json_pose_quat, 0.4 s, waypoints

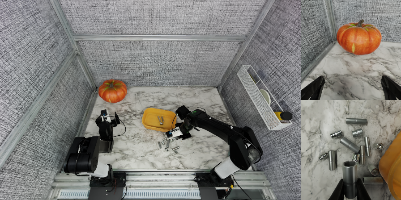R 228 -108 78, -8 29 -95, 94 35 3, 19. L 366 350 124, 96 23 -18, 23 -97 0, 92. Camera -109 66 872, 63 0 -78, 0 -100 0
{"right": {"position": [0.228, -0.108, 0.078], "rotation": [0.119, -0.562, -0.813, -0.098], "gripper": 0.019}, "left": {"position": [0.366, 0.350, 0.124], "rotation": [0.077, -0.763, -0.089, -0.636], "gripper": 0.092}}

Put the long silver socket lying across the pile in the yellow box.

{"right": {"position": [0.298, -0.042, 0.107], "rotation": [0.165, -0.633, -0.742, -0.147], "gripper": 0.000}}
